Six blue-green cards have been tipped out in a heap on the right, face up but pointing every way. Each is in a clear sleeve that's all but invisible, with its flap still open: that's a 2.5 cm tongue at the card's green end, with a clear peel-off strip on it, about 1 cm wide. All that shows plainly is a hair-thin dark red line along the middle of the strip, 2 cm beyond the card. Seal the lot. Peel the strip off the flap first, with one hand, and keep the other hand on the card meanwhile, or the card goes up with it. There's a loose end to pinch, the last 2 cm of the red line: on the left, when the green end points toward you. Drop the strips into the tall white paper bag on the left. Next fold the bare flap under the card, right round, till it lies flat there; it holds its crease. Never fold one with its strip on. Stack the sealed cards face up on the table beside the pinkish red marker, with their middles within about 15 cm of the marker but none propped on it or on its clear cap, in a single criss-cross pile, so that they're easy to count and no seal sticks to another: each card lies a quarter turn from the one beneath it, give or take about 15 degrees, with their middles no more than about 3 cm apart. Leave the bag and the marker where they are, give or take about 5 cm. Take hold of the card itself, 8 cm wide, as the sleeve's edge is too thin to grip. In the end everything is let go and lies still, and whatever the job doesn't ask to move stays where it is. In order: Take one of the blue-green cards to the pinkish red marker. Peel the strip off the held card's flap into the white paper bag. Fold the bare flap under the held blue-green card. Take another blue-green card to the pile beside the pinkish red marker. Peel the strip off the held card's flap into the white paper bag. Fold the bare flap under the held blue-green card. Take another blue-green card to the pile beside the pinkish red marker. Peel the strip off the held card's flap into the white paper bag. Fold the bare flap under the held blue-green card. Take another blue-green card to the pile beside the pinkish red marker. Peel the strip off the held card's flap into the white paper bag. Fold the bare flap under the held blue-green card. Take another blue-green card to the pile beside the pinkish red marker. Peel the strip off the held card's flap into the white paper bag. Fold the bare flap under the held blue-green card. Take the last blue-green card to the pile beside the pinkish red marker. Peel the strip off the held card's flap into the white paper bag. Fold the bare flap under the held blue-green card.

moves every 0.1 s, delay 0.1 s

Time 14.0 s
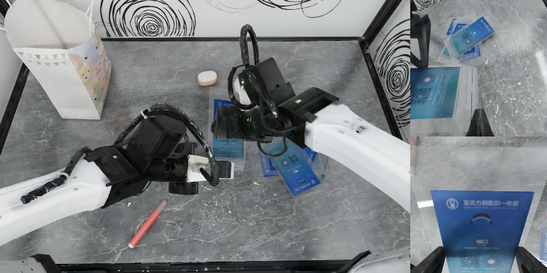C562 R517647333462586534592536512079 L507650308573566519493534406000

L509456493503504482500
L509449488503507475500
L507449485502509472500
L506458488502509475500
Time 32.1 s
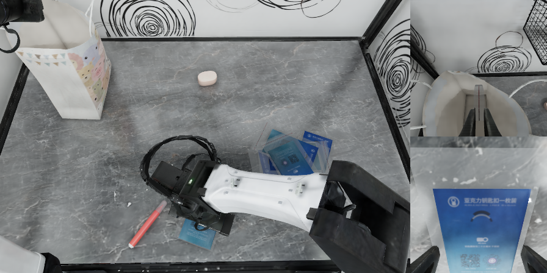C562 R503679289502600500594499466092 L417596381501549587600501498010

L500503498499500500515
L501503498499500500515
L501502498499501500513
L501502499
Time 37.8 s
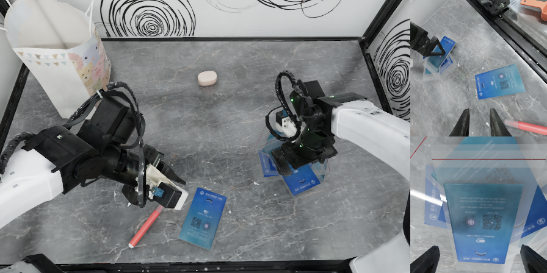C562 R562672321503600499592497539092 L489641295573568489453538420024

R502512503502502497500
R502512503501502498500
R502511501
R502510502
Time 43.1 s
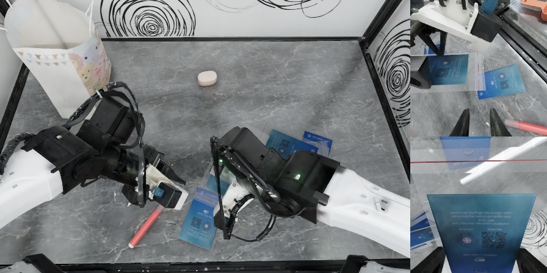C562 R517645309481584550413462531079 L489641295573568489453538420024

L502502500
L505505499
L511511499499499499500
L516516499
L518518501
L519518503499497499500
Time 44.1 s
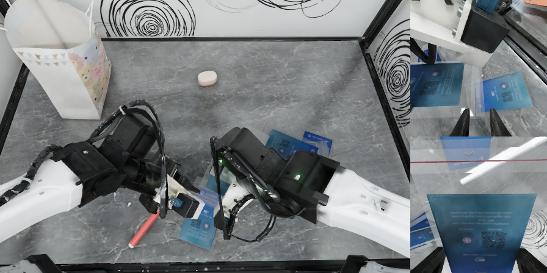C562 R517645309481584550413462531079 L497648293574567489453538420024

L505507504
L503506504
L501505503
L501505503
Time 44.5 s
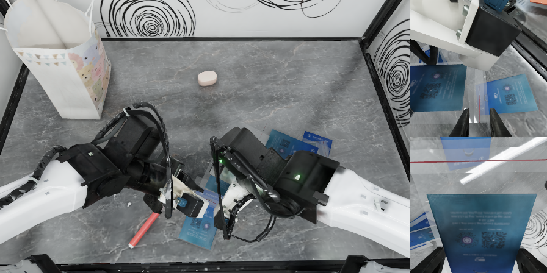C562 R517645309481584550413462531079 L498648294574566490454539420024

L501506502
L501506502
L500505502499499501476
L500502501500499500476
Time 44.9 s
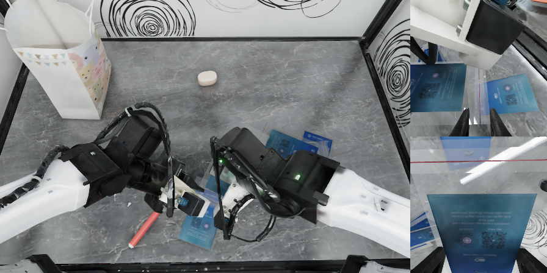C562 R517645309482584551413462532079 L498649294574567490454538419010

L500501501500500500491
L500500501500500500491
L500500500500500500491
L500499499
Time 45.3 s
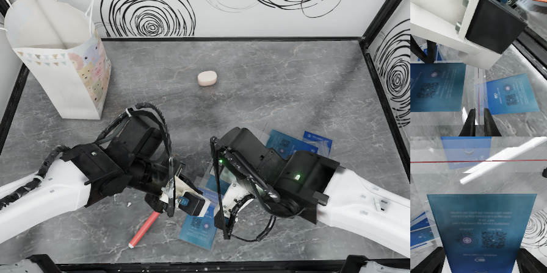C562 R517645309482584551413462532079 L499649294574567490455538419010

L501497498
L503493495
L505490493
L506484490499501498491
R499499501 L506478487499503495491
R498498502 L505468483496506489491
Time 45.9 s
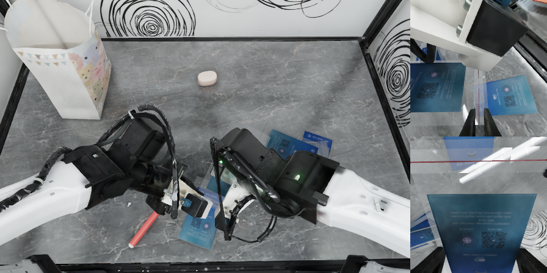C562 R517645309482585550413463532079 L499649293573567490455537419010

R498498502 L503462480493508484491
L501455477489510478491
R503500501 L499451474487513474491
R503500501 L498458476488512477491
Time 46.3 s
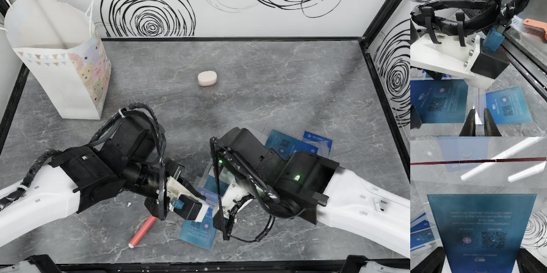C562 R516645309480584550413461531079 L500640288582554482456539419010

R503500501 L498466478489511480491
R503500501 L499476483493509486491
R502500501 L499482488496506490491
L500486492498504493491
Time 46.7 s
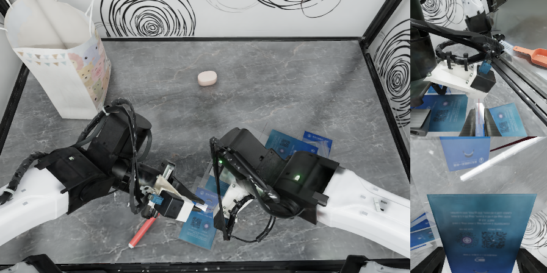C562 R516645309481585550413462531079 L500634285586542472456538419010

L499488494499503495491
L499490495499503496491
L499490495499502496491
L499492496499502497491
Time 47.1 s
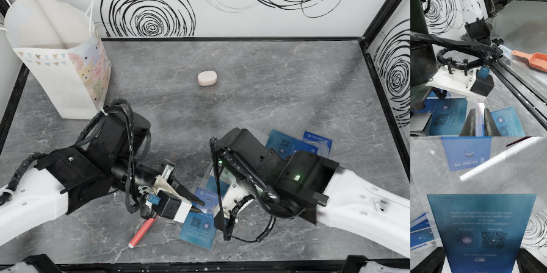C562 R516645309482585550413462531079 L500633284587539470455538419010

L499494498
L500498499
hold
hold
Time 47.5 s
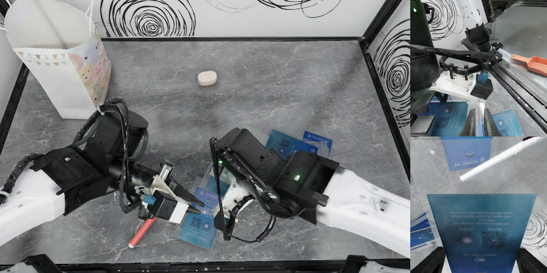C562 R516645309482585550413462531079 L499631283588537469455539419010

hold
L501505502
L502510504
L504522508
L506533512
L506540515
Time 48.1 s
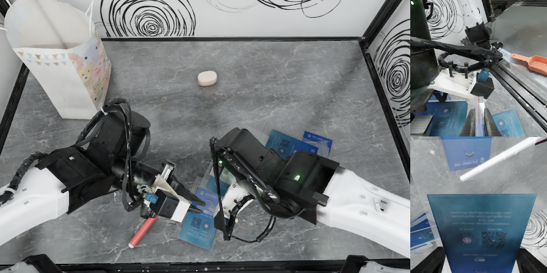C562 R516645309481585550413462531079 L500636284587537468455536419010

L506539516
L503532516504500498491
L501527516505500497491
L498523515505501497491
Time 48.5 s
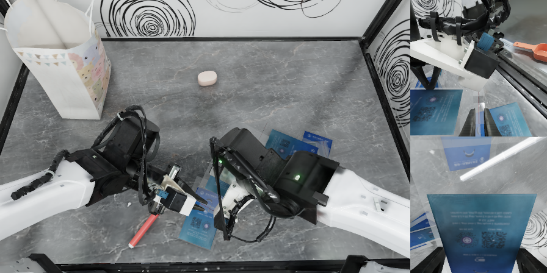C562 R516645309481585550413462531079 L501647289587538469455535418010

L498521513504501498491
L497520510503502498491
L497519509503501499491
L497516510
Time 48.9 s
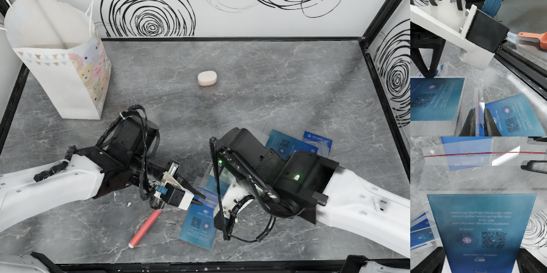C562 R516645309482585550413463531079 L500653293587538469456536418010

L498514510
L502508512
L505503514
L508496516502501498491
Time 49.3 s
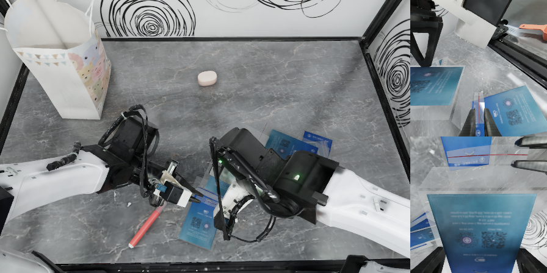C562 R516645309482585550413463531079 L500656296587538470455537418010

L509493516
L508493513
L507493510
L505493505
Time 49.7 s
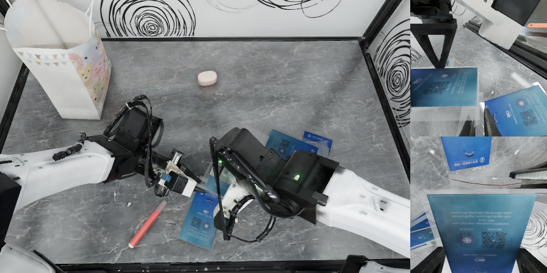C562 R516645309482585550413463531079 L502653300588537470456539419010

L504494500
L503495497
L503494497
L502494498
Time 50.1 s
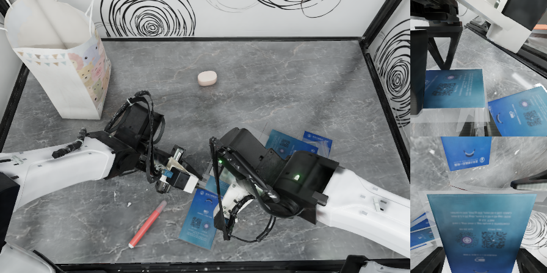C562 R516645309482585550413463531079 L503653301588537470456538419010

L503494498
L503494499
L503494499
L503494499
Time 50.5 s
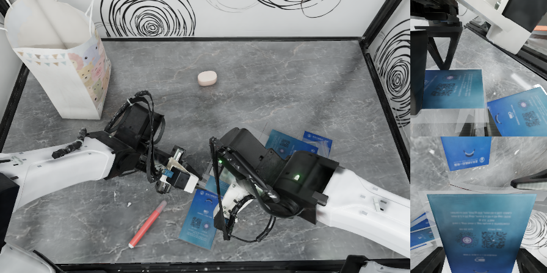C562 R516645309482585550413462531079 L503653301588538470456538418010

L503494499
L502495499
L502497500
hold
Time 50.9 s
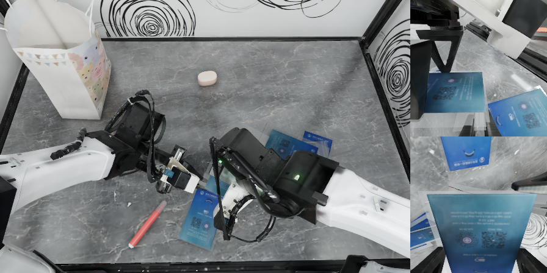C562 R516645309482585550413462531079 L503651300588537470456538419010

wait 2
L497499502501499500491
L494498503501497500491
L484495507501491500491
L476492509501486500491
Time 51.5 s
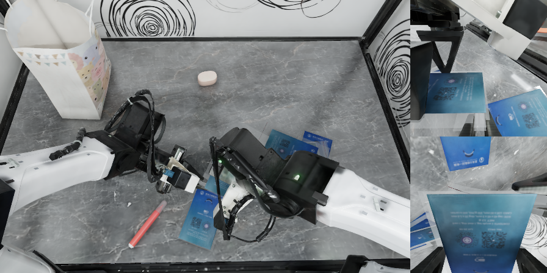C562 R516645309481584550413462531079 L503651300588538471457538418010

L466486515500478500491
R502501499 L461485521498471502491
R504503498 L460481538495465504491
R504503498 L462480551492462506491
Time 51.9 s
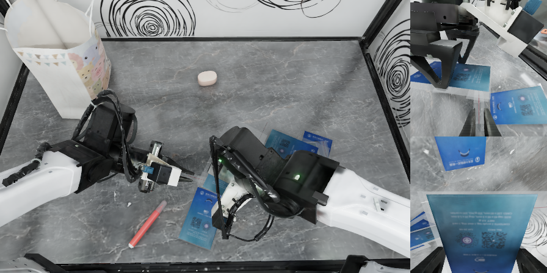C562 R515644309480584550413461531079 L492641305593536494479540411010

R500506496495506501490 L461481562489460507491
R496510494492511503490 L460479568486458507491
R487518489483524508490 L454474568486457506491
R479525484477535512490 L449471564486457505491
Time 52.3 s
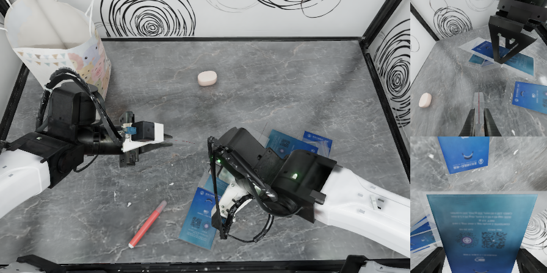C562 R516647309484587547417462541079 L481631324588541526513531406010

R473530477472547514490 L442471557486456503491
R474534472469554515490 L438471551486456501491
R477535468469560512490 L433470543486455499491
R479535466470564509490 L430468539487455497491
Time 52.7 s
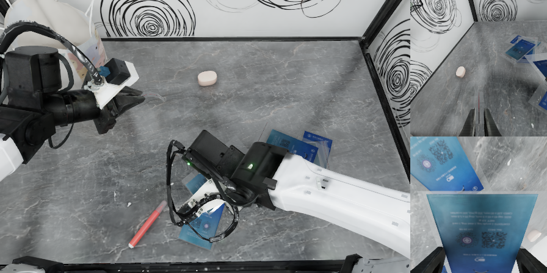C562 R509655305490594532444468576079 L467619339574544551546523414010

R481534463472565504490 L427465532489455496491
R483534462474566500490 L425464526491455495491
R488532466478558498490 L423464517492454493491
R492529470482549496490 L421463511494454492491
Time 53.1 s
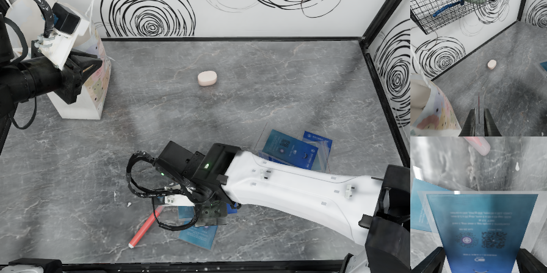C562 R502668296500600509506491599079 L445603349547546576581511443010

R497524478487534497490 L426467511495457492491
R498521485492521498490 L431471513496460493491
R498517490495512499490 L446485526496469495491
R498516492496507499490 L457500540495475497491
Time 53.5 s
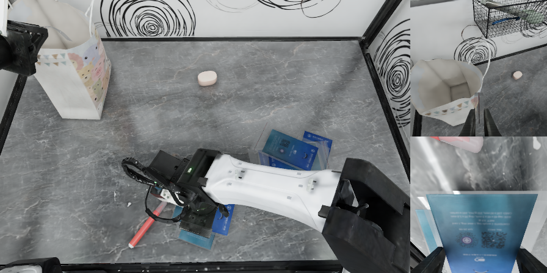C562 R501673293503600501532498595079 L427588352521543588597503476010

R500516492497504499490 L468517553493481499491
R501515492497502499490 L473523557494484500491
R502512492497501499490 L477521555496486501491
R501510492497500499490 L480516553499487502491
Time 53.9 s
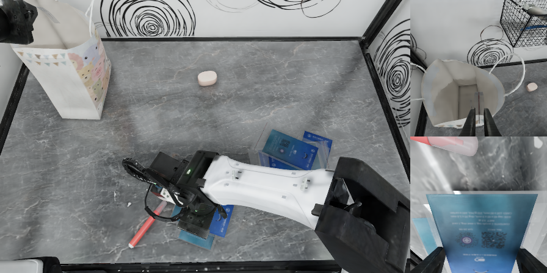C562 R501675293503600501535498594079 L421594368511550586599499489010

R501509492497500498490 L484510543501489503491
R502509492497500498490 L486507535502491503491
R502509492497500498490 L487503522503493503491
R503508493497501498490 L487500516503494503491
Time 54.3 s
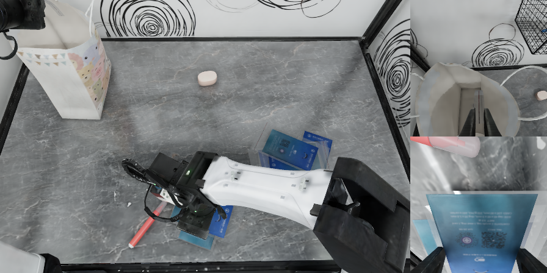C562 R501676292503600500535499594079 L420597377506553585600498494010

R502505496498501499514 L488499512503495503491
R501502498499501500514 L489500512503495503491
R500501499500500500511 L489502511502495503491
L489504511502495503491
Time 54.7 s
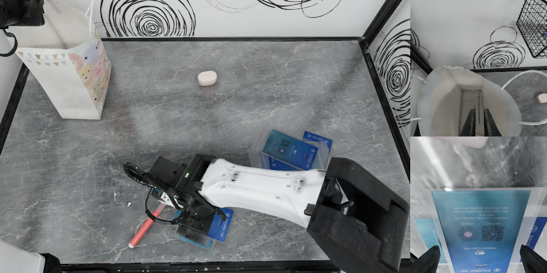C562 R501677291504600498536501593091 L420596378505551586600499495010

L491503510502496503491
L494501507502498502491
L496500503
L498499501
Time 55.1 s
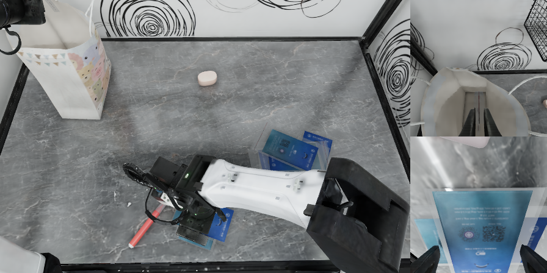C562 R501677291504600498535500593091 L418597380501550587600501498010

L499501500500500500515
L500502499499500500515
L500503499499500500512
L501503499
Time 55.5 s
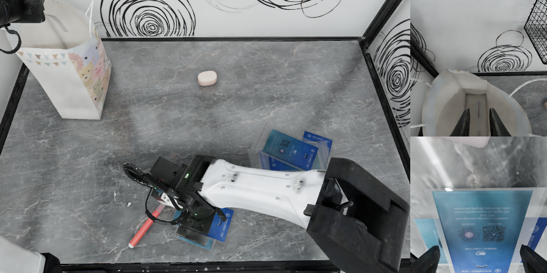C562 R501677290504600498535500593091 L418596381501549587600501498024

L500503499
L500503499
L500503499
L501503499
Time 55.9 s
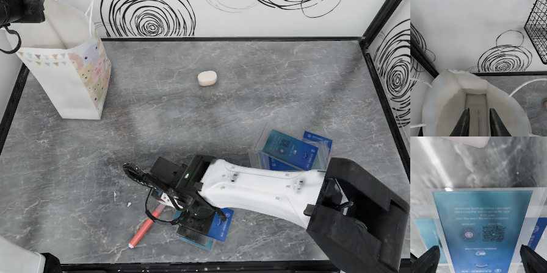C562 R501677290504600498535500593091 L418596381501549587600501498024

L501503499
L500503499
L500503499
L500503499
L500502499
hold
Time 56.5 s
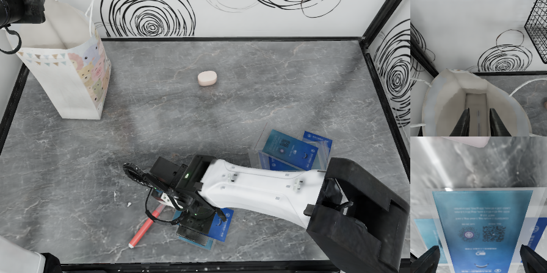C562 R501677290504600498535500593091 L418597381501550587600501498024

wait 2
R501495500 L501498490500501500500
R501490500 L502495482500502500500
R504480502 L506487461501505500500
R506470503 L508473442504507500500
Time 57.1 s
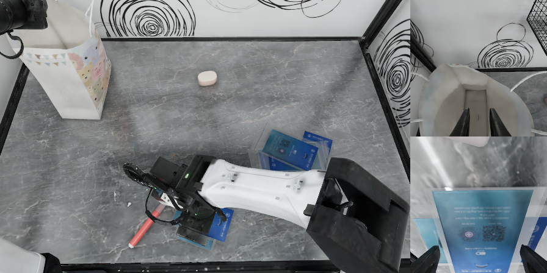C562 R502677290505600497536501593091 L418601377501554584600501498024

R513465519 L514468430507511501500
R518462534501499503500 L519470428507514501500
R532470553501499504500 L534492443504522505500
R542478562501497503500 L546512458499528508500
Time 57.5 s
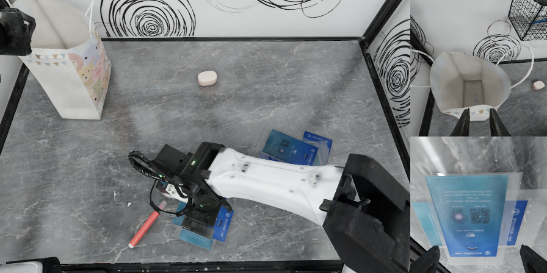C562 R507671298505600497538501593091 L422592355509548587599503488024

R550483562501495502500 L559532473495535512500
R552484560502493502500 L569540479494541515500
R555484555502491503500 L572540477497545516500
R559484552503491503500 L570537473499546516500
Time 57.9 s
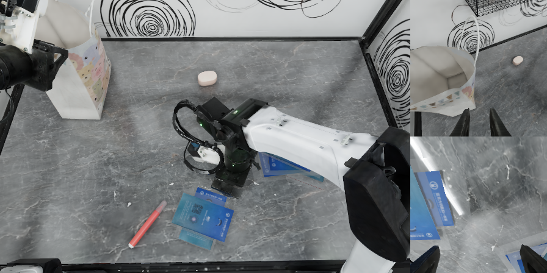C562 R525670317504600496540503592091 L440605347532557576588513454024

R564485546503491502500 L568536468501546515500
R567485542503491501500 L566534463502547514500
R566486535503490501500 L563535458503548512500
R565487530503490501500 L560535453504548510500
